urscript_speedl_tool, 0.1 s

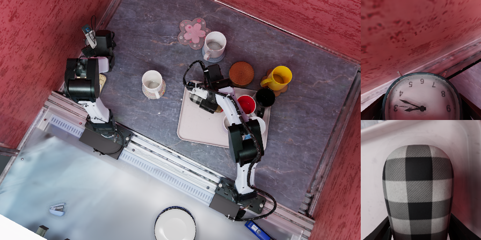R 123 1273 334, -12 99 6, 42 0 91, 73. L -376 1258 595, -46 62 64, 81 -1 59, 93. Camera 1299, 0 98 19, 100 0 0

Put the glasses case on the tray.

speedl(in_tool([0.002, -0.005, -0.001, -0.01, -0.06, 0.00]), a=5) # right
rq_move(22) # right
speedl(in_tool([0.000, 0.000, 0.000, 0.00, 0.00, 0.00]), a=5) # left
rq_move(41) # left
